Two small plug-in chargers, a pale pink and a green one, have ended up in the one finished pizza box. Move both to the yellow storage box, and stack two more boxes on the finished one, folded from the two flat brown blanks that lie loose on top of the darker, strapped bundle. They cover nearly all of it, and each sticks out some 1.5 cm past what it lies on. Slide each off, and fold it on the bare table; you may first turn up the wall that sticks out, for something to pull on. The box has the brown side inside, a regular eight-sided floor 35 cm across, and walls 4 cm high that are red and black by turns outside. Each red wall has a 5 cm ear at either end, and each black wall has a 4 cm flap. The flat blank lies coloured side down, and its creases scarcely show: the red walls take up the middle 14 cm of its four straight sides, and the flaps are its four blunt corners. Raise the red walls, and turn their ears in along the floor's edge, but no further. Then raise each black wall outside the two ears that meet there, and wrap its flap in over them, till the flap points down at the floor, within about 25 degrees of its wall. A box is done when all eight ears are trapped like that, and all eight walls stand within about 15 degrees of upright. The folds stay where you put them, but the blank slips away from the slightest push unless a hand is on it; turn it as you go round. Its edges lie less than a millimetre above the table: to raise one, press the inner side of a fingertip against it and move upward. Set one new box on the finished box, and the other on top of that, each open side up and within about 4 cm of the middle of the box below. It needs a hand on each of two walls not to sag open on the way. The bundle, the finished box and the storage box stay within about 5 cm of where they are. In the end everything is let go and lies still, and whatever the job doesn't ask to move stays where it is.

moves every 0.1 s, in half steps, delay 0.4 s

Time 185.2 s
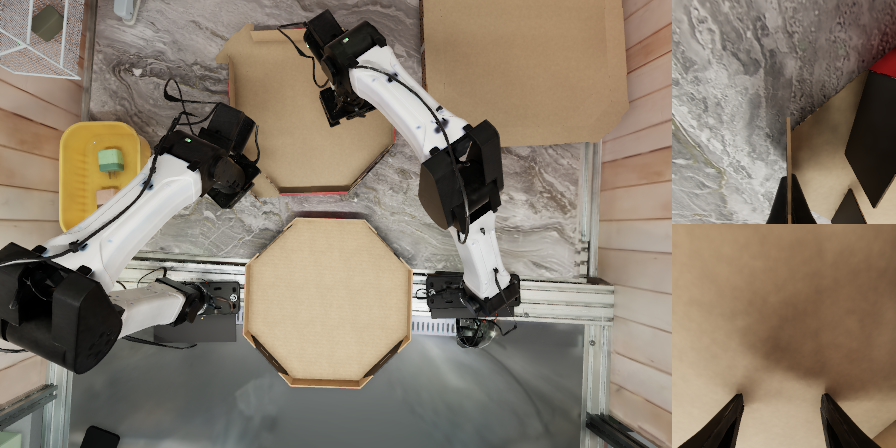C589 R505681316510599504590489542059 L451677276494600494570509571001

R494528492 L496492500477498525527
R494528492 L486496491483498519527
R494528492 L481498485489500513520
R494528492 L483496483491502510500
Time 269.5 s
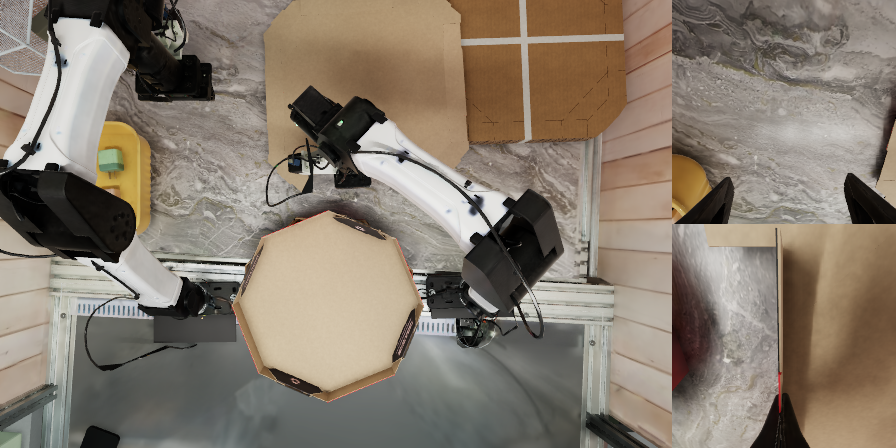C589 R503669282506599511490490599001 L429660316498600502600502498079

R430512468497504488499
R434514465497502488499
R444516467497502486499
R460518468497502484499
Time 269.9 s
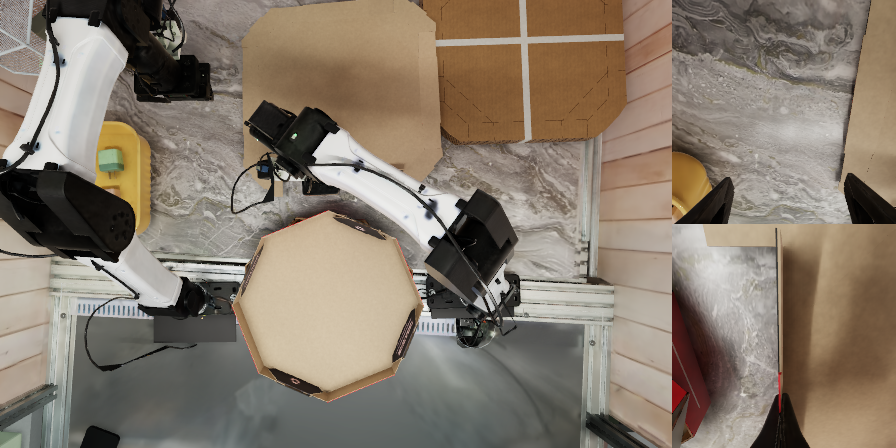C589 R489669279506599512491489599001 L429660316498600501600502499079

R473518471495502484499
R483518475495500484499
R493524478492500490499
R499530478490498495499
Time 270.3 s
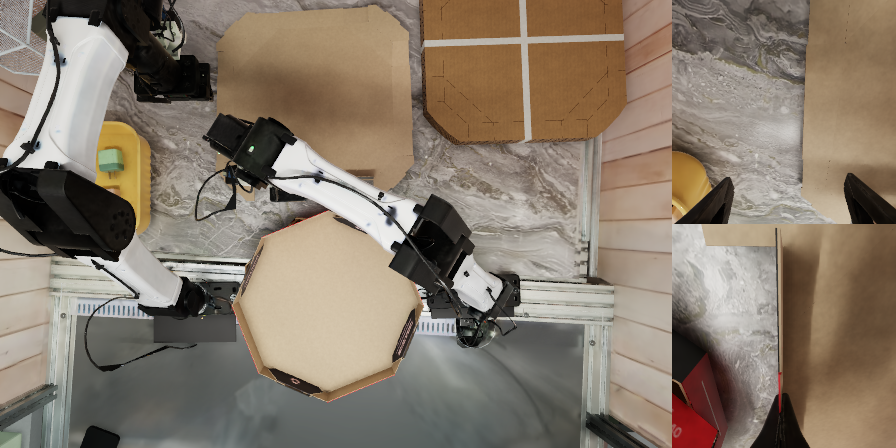C589 R475669276505599513493488599001 L429660316498600501600502500079

R503532480490498497499
R505536484490498499499
R507534490490498503499
R508530492490498507499
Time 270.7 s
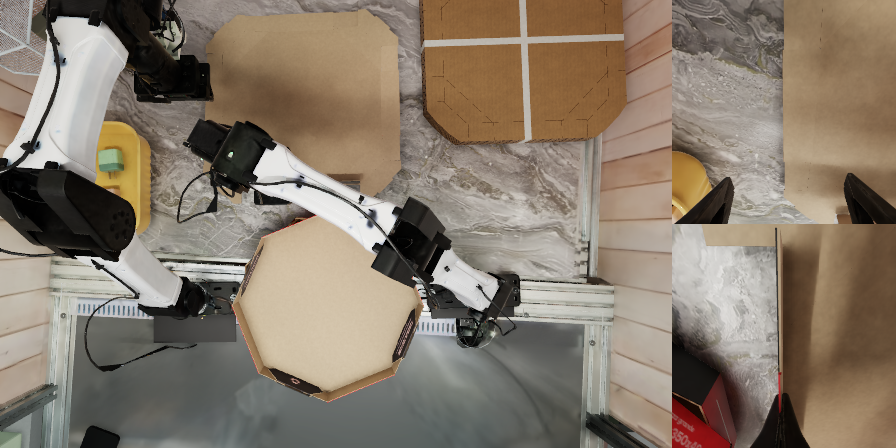C589 R471669275504599510494490599001 L429660316498600501600502500079

R508514498494498506499
R506500502
R506502502
R508502500504496498531
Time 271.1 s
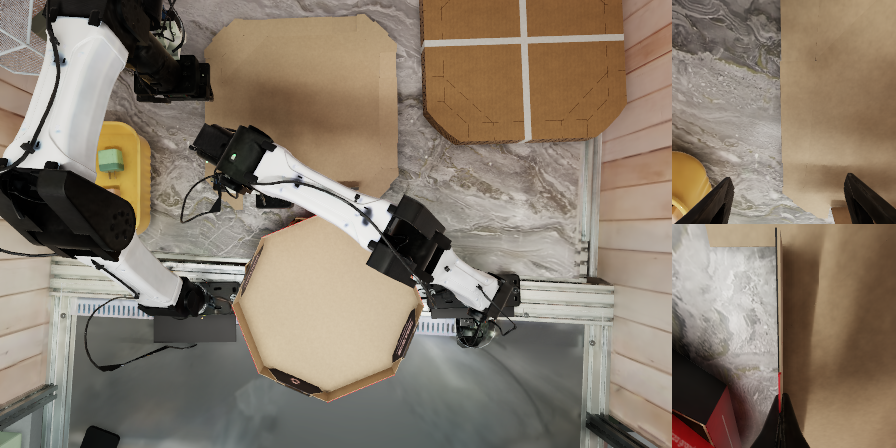C589 R471675272503600504495497600001 L429660316498600501600502500079

R508500500504496496531
R508498500504496496521
R508496500504496496500
R508496502504496496500
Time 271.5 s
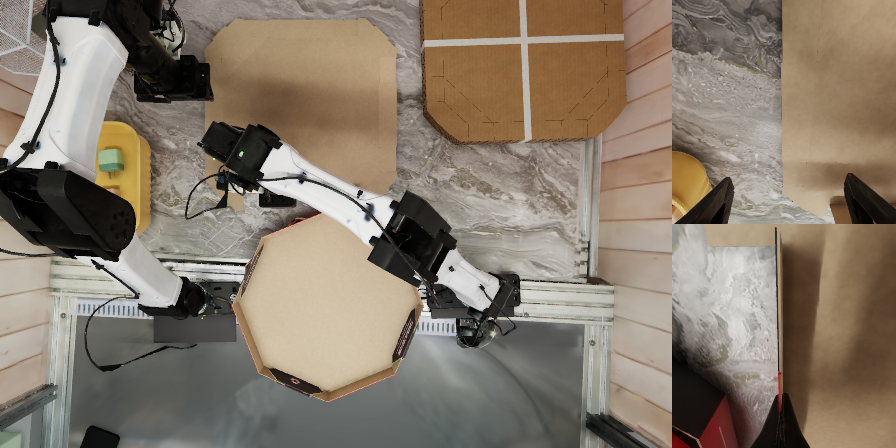C589 R471676273500600502495498600010 L429660316498600501600502500079

R508496500504496496500
R508496502504496496500
R508496500
R508496500
R506496500
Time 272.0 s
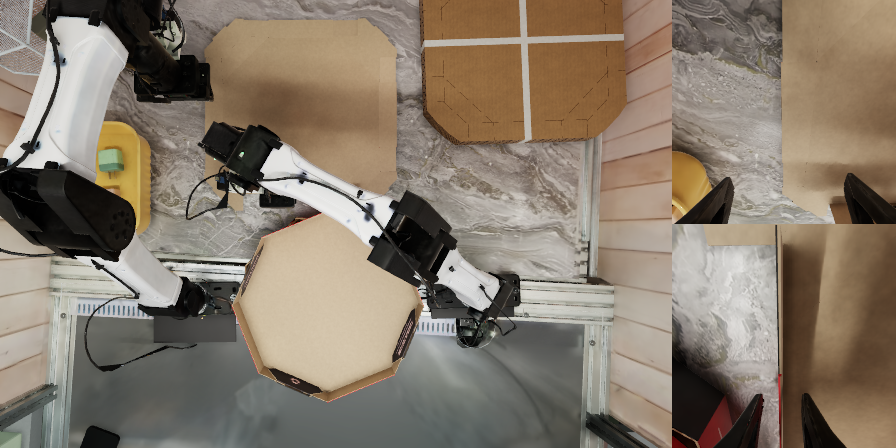C589 R471676273500600502495498600031 L429660316498600501600502500079

R504498500
hold
hold
hold
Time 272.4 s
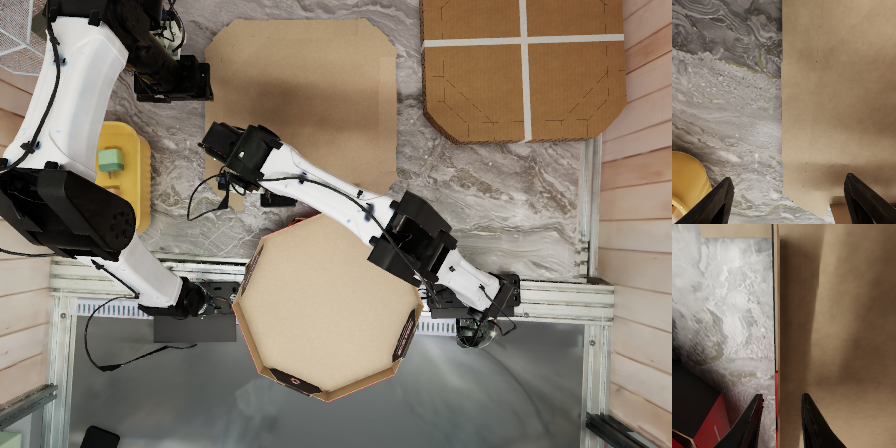C589 R472676273501600504494497600031 L429660316498600501600502500079

hold
R500472500 L502502498
R500440500 L506506498
R498440500 L506506498
R496428502504500506500 L508508498502500498500
R504428498504500506500 L510512495
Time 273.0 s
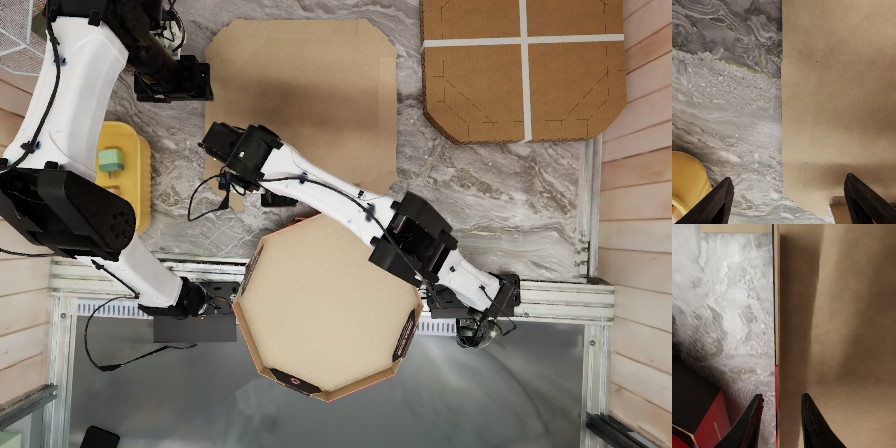C589 R473676273502600503494497600031 L429660316498600501600502500079

R504440498504500504500 L510512493
R517458523506500506529 L512510493
R536480544504500504529 L512506493500500498500
R545500552504500500516 L512506493
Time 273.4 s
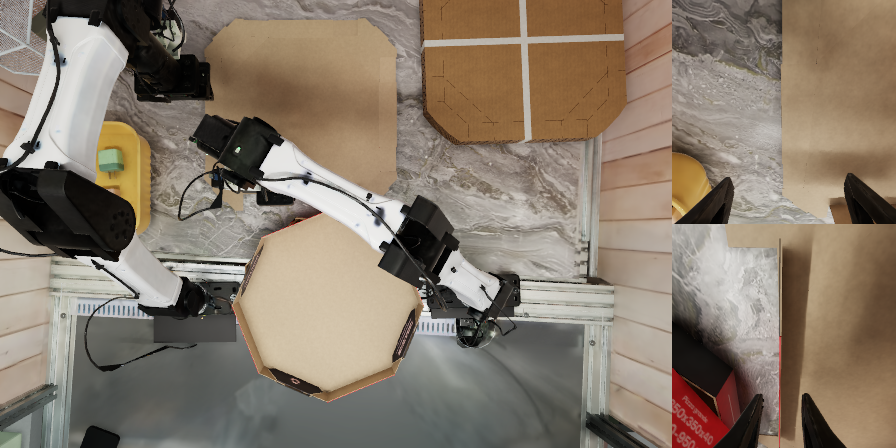C589 R473666273501600504494496600031 L429661316498600501600502500079

R552510569502502498500 L514506493
R550512576502500498500 L516508491500502496500
R543510566 L516510491
R547512564 L518510491
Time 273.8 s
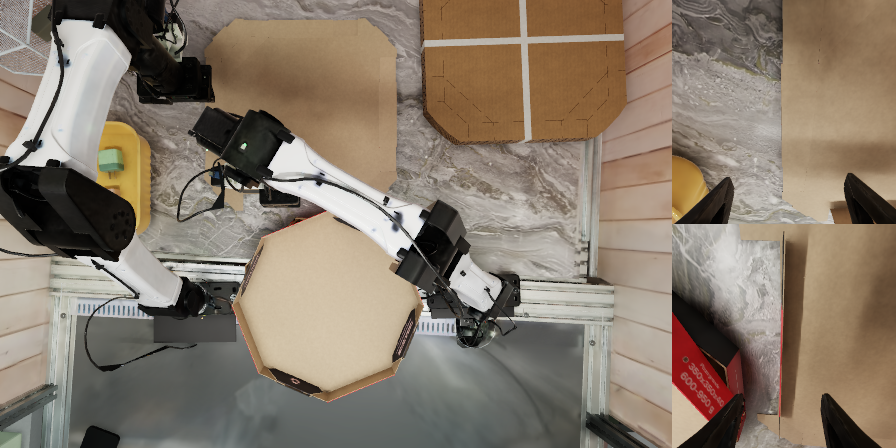C589 R477660276499600506493494600059 L429662316498600501600502500079

R551514563 L518508491
R547512560 L520508491
R548508568504496502500 L520506491
R550506570506496502500 L522504493502502496500
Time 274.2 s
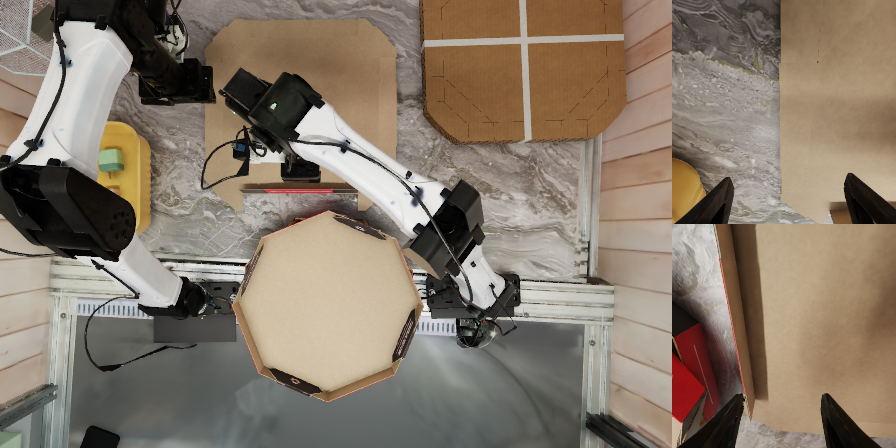C589 R486661287501600506495494600059 L429663316499600501600501500079

R545506564506496502500 L520504493
R548508568506496502500 L520504491
R550510570504496504500 L520504491
R545512566504496504500 L520502493
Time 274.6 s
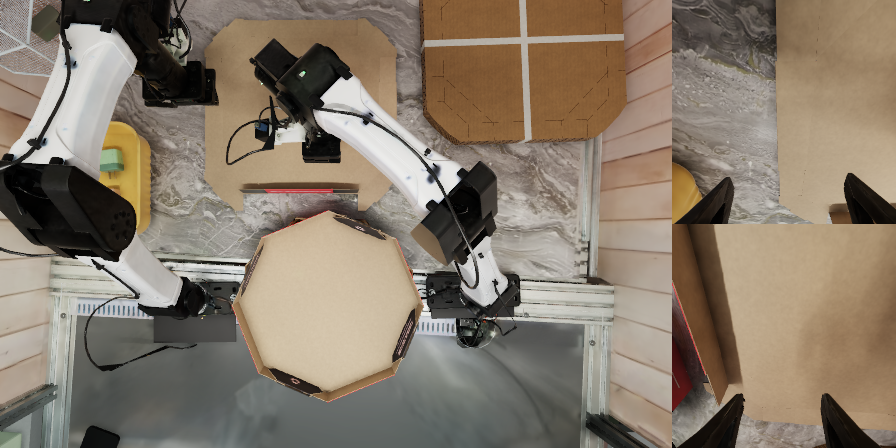C589 R495662296502600505495495600059 L430665315499600500600501500079

R527538549504496502500 L518524493504502496500
R506562530506496502500 L516546493504502496500
R493562514504496502500 L514542493
R488564509 L514536501506502496500
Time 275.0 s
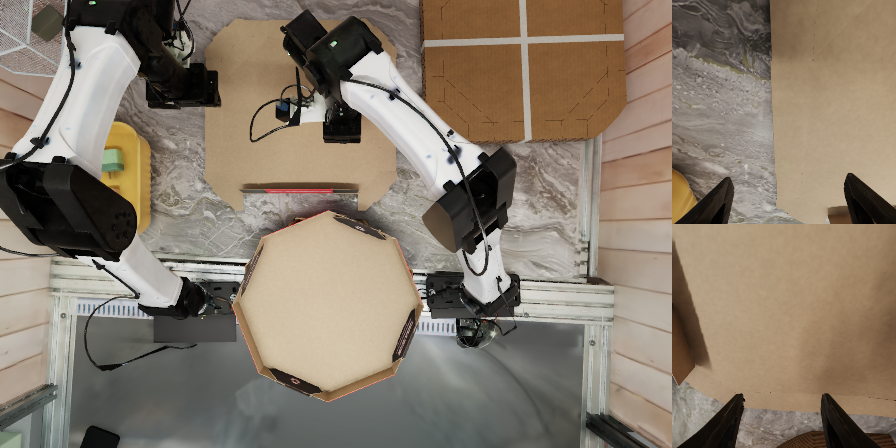C589 R505663305502600506495494600059 L431666315500600500600500500079

R481550515508498506500 L514534509508502496500
R483552515508498506500 L512540503504502496500
R485544513506498504500 L512538499
R483534515506498504500 L510536499
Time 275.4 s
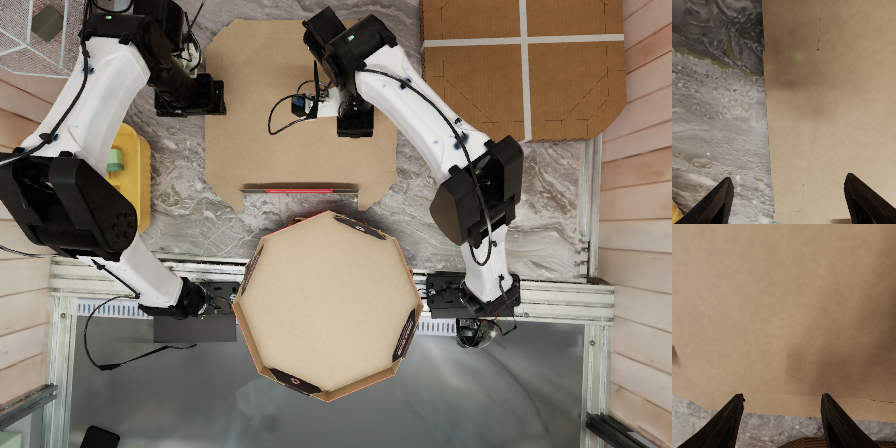C589 R508670307503600506495494600059 L431673314501600499600499499079

R483528515506498504500 L510534495
R486534509 L510532495
R490538503 L510528493
R490538503 L510528493
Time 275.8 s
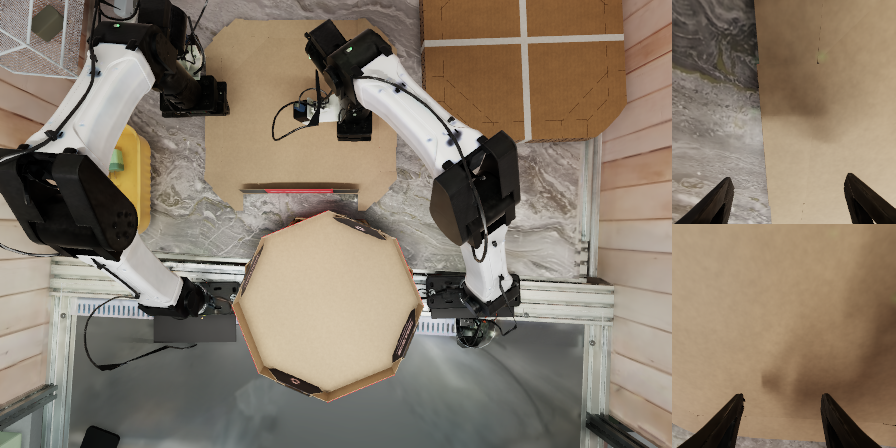C589 R507676308502600508494492600059 L432677315502600502600498499079

R490538503 L510528492
R490534505 L509526490
R490530503 L509522490
R490526503 L509518490
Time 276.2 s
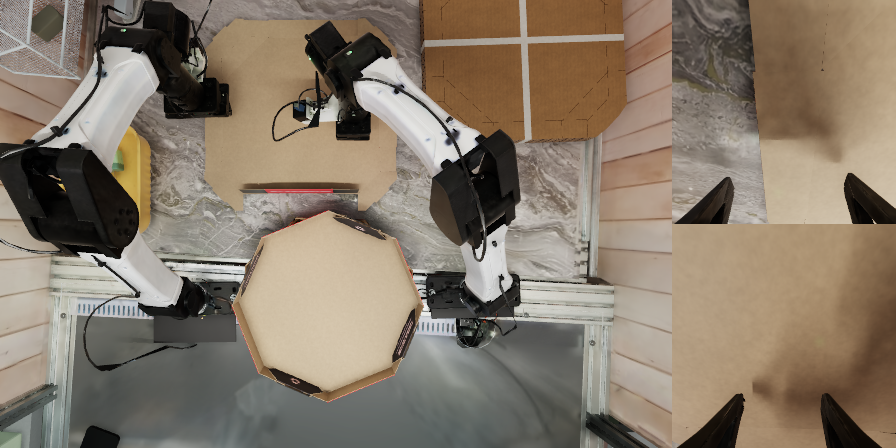C589 R507678308501600509494491599059 L432680315502600502600498499079

R492526500 L510514492
R492526500 L509514490
R492526498 L509514488
R494526498 L509514488
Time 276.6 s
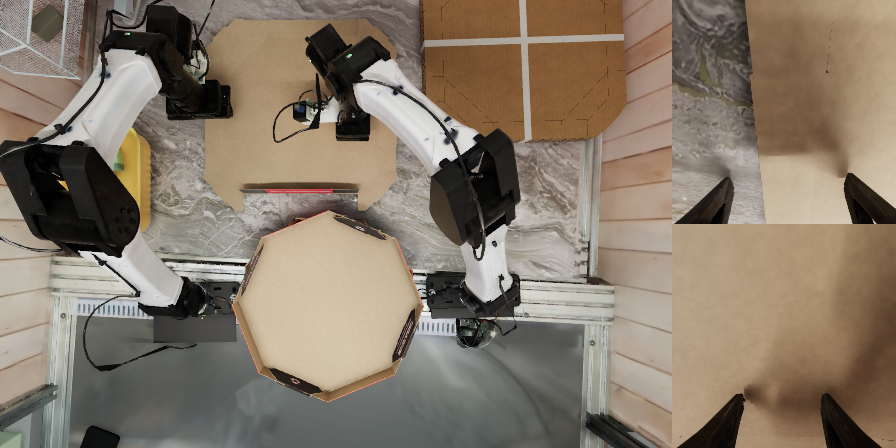C589 R507679309500599510494490599059 L432681315502600503600498499079

R496524498 L507512490
R500518498 L508508494
R500514498 L508506494
R500514498 L508506494
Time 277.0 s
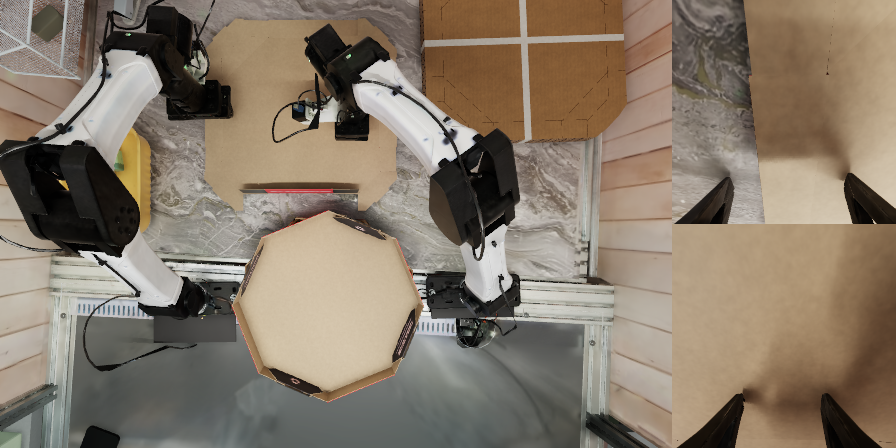C589 R506680309500599511494489599059 L432682315502600502600498499079

R500512498 L508506494
R500512498 L506506494
R500512498 L506506494
R500512498 L508506494
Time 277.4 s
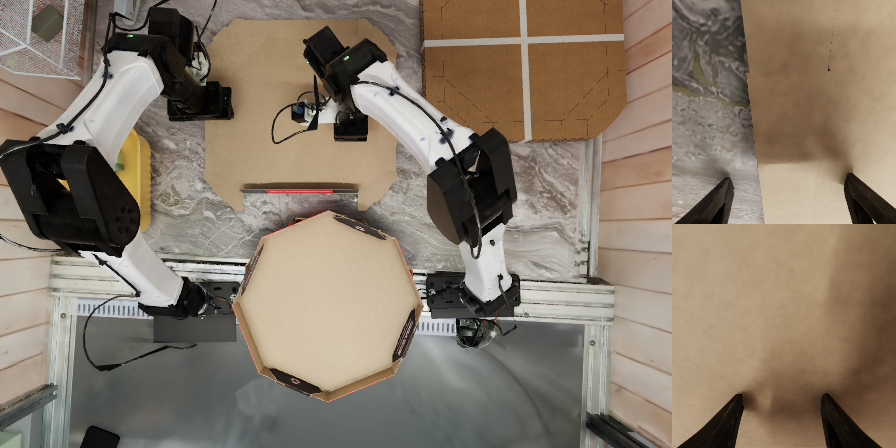C589 R506681309500599511494489599059 L432682315502600502600498499079

R500512498 L508506494
R500512498 L508506494
R500512498 L506506494
R500512498 L506506494
R500512498 L506506496
R498520498 L506496498
R494528500 L506486504
R494528500 L514486503
R494528498 L522486503
R496528498 L520496503
R496528498 L512508505
R496528498 L504508506500498500494
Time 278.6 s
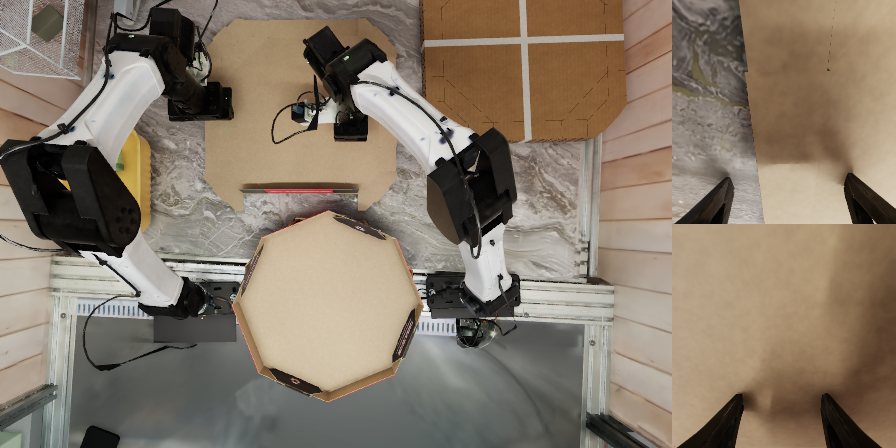C589 R506681309500599511494489599059 L432682315502600502600498499079

R496528498 L502510506500498502494
R496528498 L504510506500498502490
R496528498 L506510506500498502493
R496528498 L508510506500500502489
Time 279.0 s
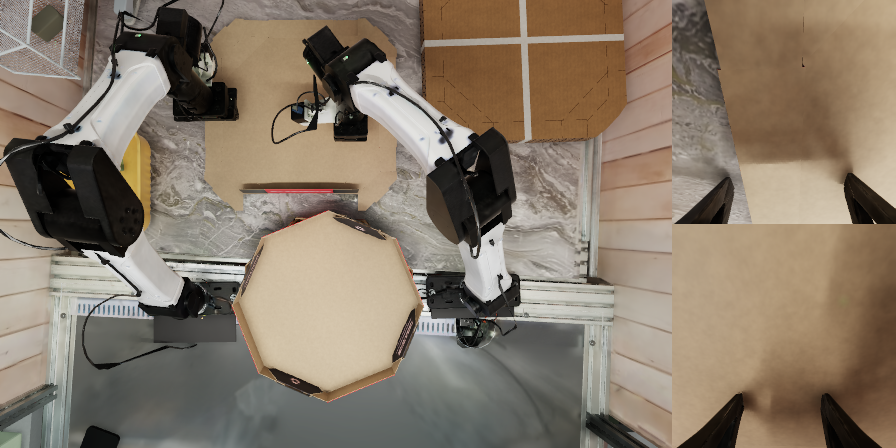C589 R506681309500599511494489599059 L435682314502600501600498498078

R496528498 L506510506500500502493
R496528498 L504510504500500502489
R496528498 L508510504500500502491
R496528498 L506508504500500502489
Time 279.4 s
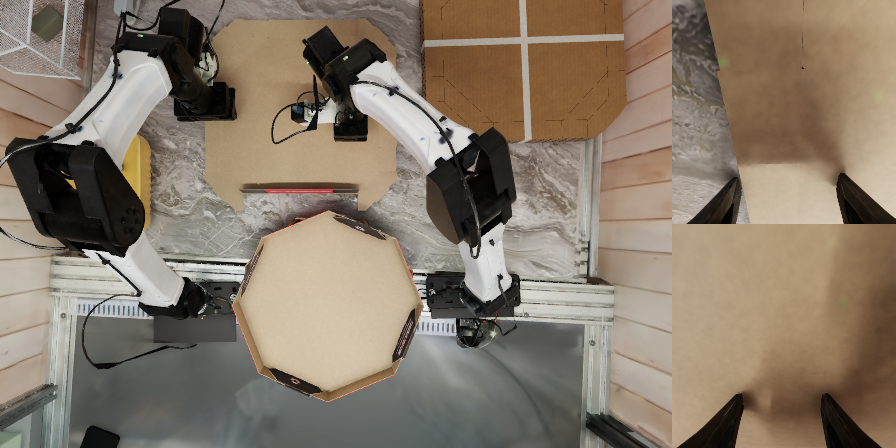C589 R506681309500599511494489599059 L435682315501600502600499498065

R496528498 L508508504500500502493
R496528498 L508508504498500506493
R496528498 L510508503499500510500
R496528498 L512504503499500522500
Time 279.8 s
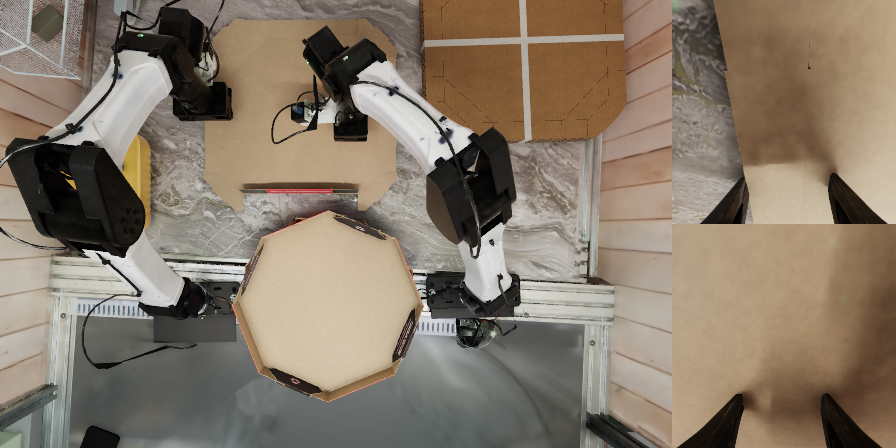C589 R506681309500599511494489599059 L434682315498600502600502499055

R496528498 L512502503500500532500
R496528496 L510500503498500540500
R496528498 L510500503498500542500
R496528498 L510506503499500516500
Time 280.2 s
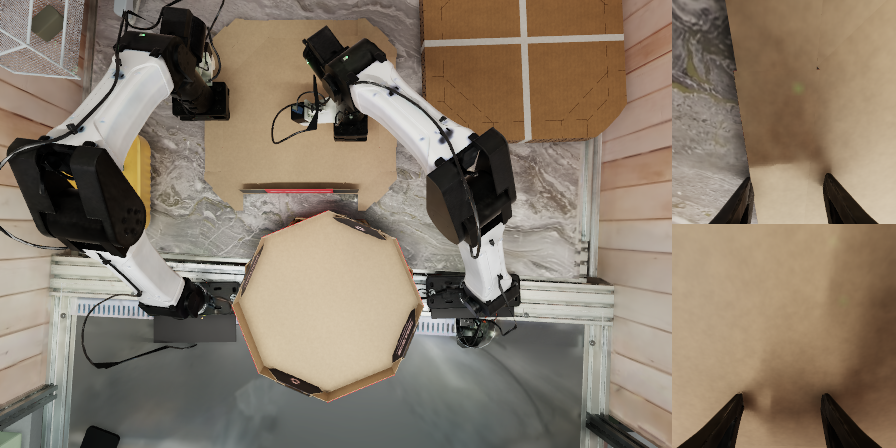C589 R506681309500599511494489599059 L434682315493600502600507499050

R496528498 L510510503500500492500
R496528498 L508516504500500466517
R496528496 L504520504499498450517
R496528496 L514520501499500446510
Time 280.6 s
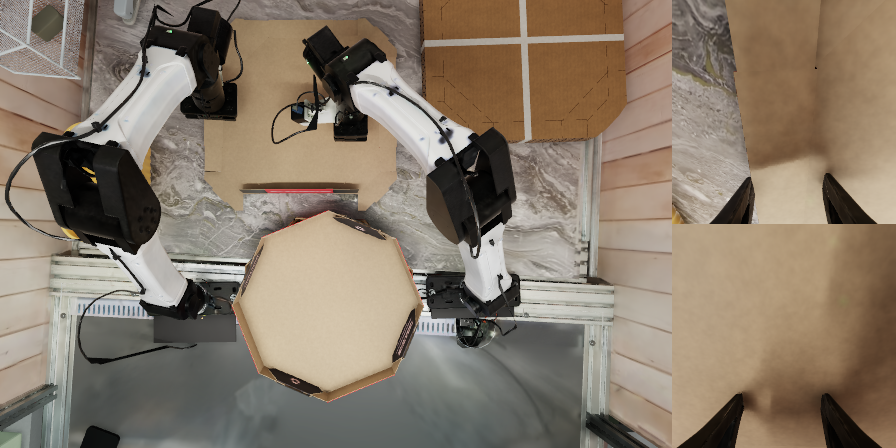C589 R506681309500599511494489599059 L434680315472596502596528498049

R496528498 L522518505499502450500
R496528498 L526510505500504468486
R496528498 L534506504501506478486
R496528496 L532492504501504484489
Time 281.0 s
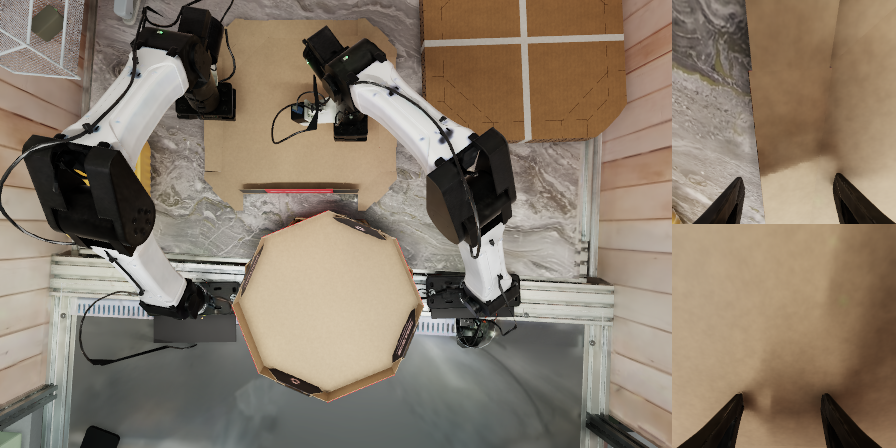C589 R506681309500599511494489599059 L432681314487599501599513501064

R496528498 L526478505501504486500
R496528498 L524462505501504478495
R496528498 L528448505500504466500
R496528498 L536440504502502460500
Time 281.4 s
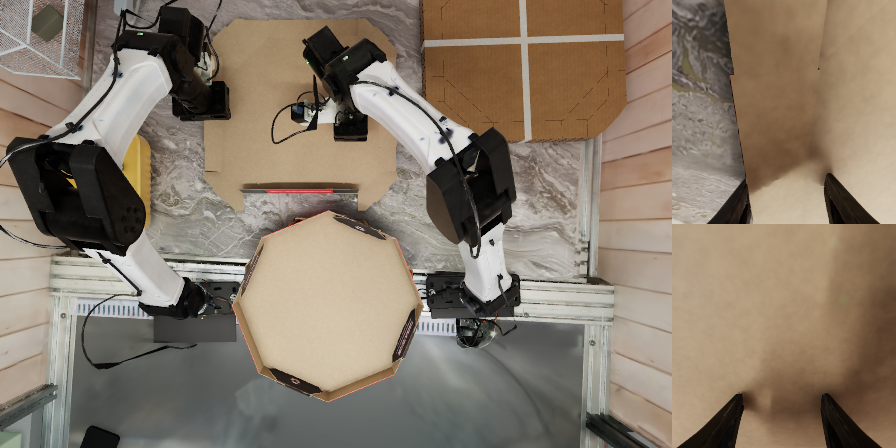C589 R506681309500599511494489599059 L434682315499600501600501501051

R496528498 L542438504504502458500
R496528498 L540446504504502470489
R496528498 L540452506505502480489
R496528498 L528462509506502502484
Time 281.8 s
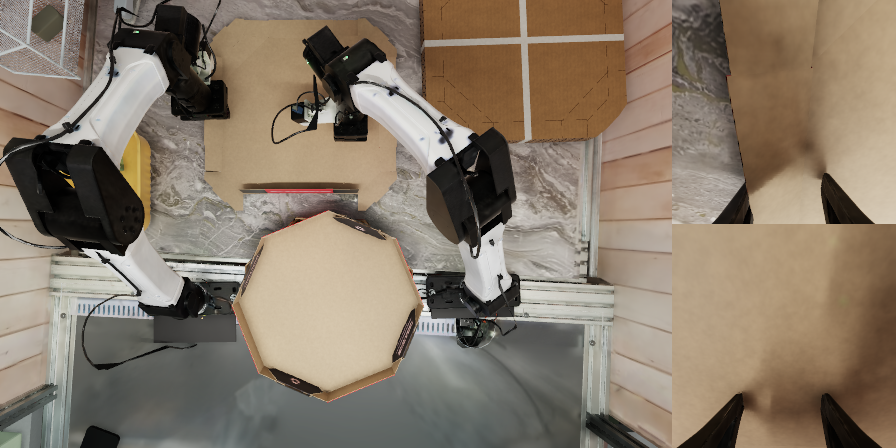C589 R506681309500599511494489599059 L434680315505600499600495500047

R496528498 L511472511509502520489
R496528498 L499474514509500522494
R496528498 L487478515509498520487
R496528496 L483482515507498516487
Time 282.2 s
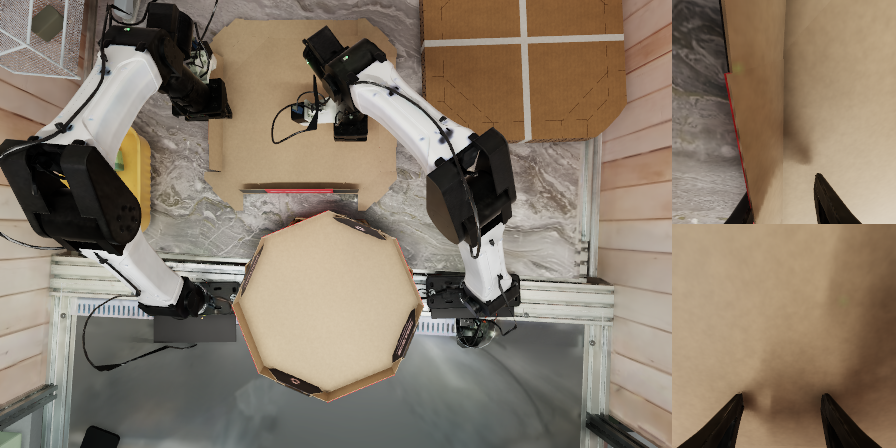C589 R506681309500599511494489599059 L439679314514599498599486499032

R496528498 L483486515507498516492
R496528498 L485490515507498516500
R496528496 L487490515507498514500
R496528498 L485492515507498510492
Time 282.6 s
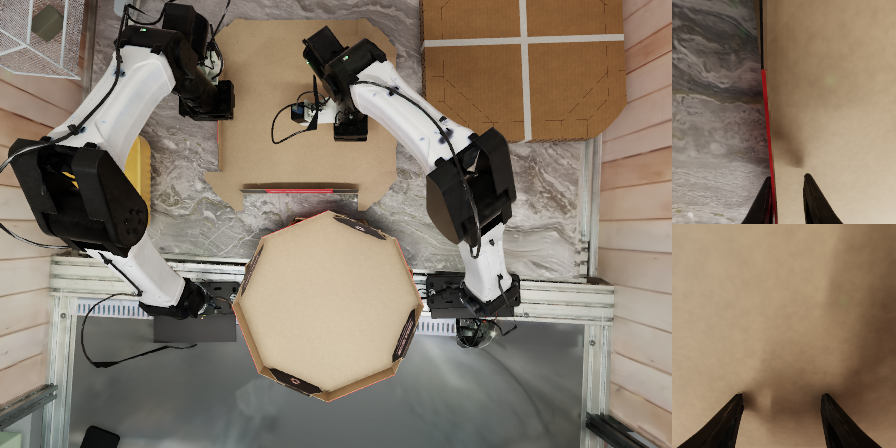C589 R506681309500599511494489599059 L439680313505600498600495498015

R496528498 L481492515506498508492
R496528498 L485492515506498506490
R496528498 L489492515506498502495
R496528498 L495492514
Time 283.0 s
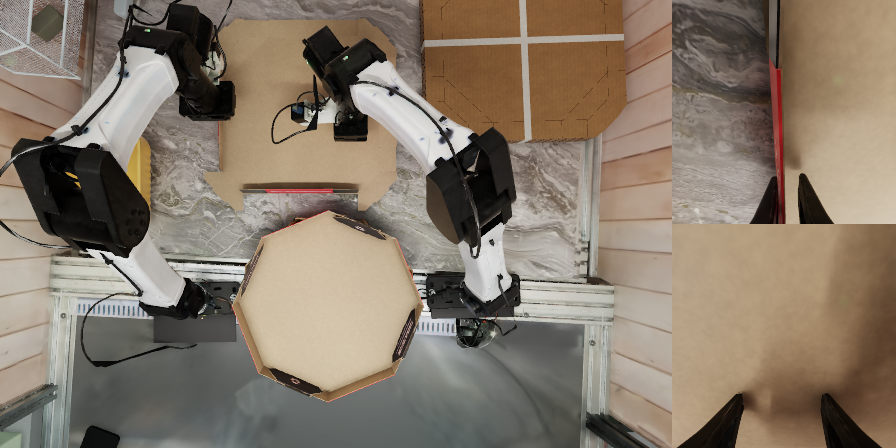C589 R506681309500599511494489599059 L438680313500600499600500498010

R496528498 L495492514
R496528498 L495492514
R496528498 L495492514506498500514
R496528498 L495492512504498500513
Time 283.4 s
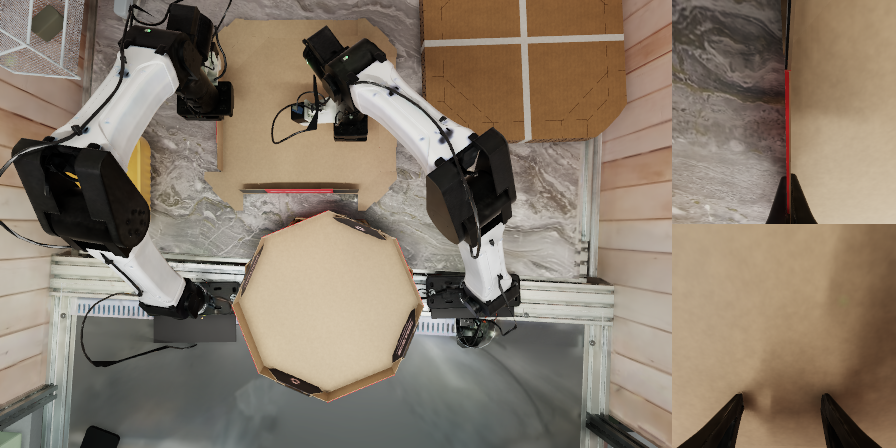C589 R506681309500599511494489599059 L437680313497600499600503498001

R496528496 L497492512504498500510
R496528496 L496492504
R496528498 L496492502
R496528498 L496492502
R496528498 L496492502
